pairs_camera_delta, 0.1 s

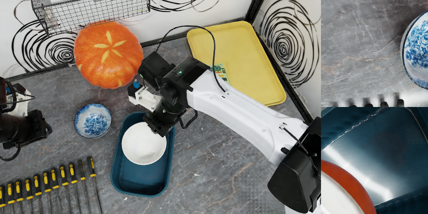R -12 59 661, -30 51 81, 60 -56 57, 4. L -311 66 646, 13 16 98, 94 -34 -7, 23. Camera 754, 0 -43 -90

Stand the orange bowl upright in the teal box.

R: position x=-1 y=+1 z=+4 rotation rx=+0.2 ry=+0.4 rz=+0.1 grip=-4 | L: position x=+18 y=-9 z=+5 rotation rx=-2.7 ry=+1.6 rz=-2.4 grip=+2
